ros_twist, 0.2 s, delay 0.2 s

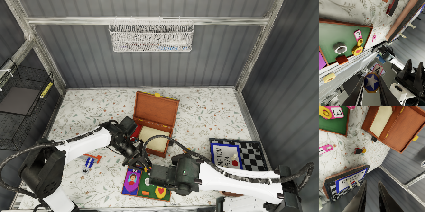R 169 -149 197, 72 -17 -68, 70 26 67, 27. L 168 -1 132, -46 -71 -53, 31 -69 66, 33. Camera -122 -49 882, 63 -1 -77, -2 -100 0

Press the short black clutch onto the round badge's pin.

right_twist: {linear: {x: 0.000, y: 0.000, z: 0.000}, angular: {x: 0.01, y: 0.00, z: 0.00}}
right_gripper: {position: 0.026}
left_twist: {linear: {x: -0.010, y: 0.011, z: -0.018}, angular: {x: -0.29, y: -0.58, z: -0.26}}
left_gripper: {position: 0.000}
